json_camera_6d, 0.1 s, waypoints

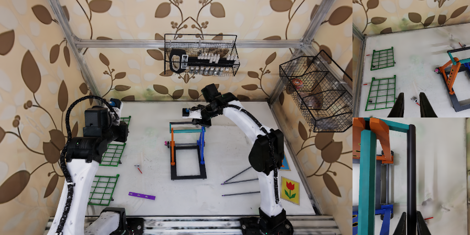R 92 22 923, -49 38 79, -3 -91 42, 13. L -210 34 720, 14 -18 97, 98 14 -12, 20. Camera 898, 0 -63 -77
{"right": {"position": [0.092, 0.022, 0.923], "rotation": [-0.873, -0.183, -0.451, -0.027, -0.907, 0.421], "gripper": 0.013}, "left": {"position": [-0.210, 0.034, 0.720], "rotation": [0.110, -0.974, -0.200, 0.984, 0.135, -0.116], "gripper": 0.020}}

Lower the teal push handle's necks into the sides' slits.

{"right": {"position": [0.092, 0.023, 0.922], "rotation": [-0.871, -0.175, -0.459, -0.034, -0.910, 0.413], "gripper": 0.021}, "left": {"position": [-0.210, 0.033, 0.720], "rotation": [0.110, -0.975, -0.194, 0.984, 0.134, -0.115], "gripper": 0.020}}
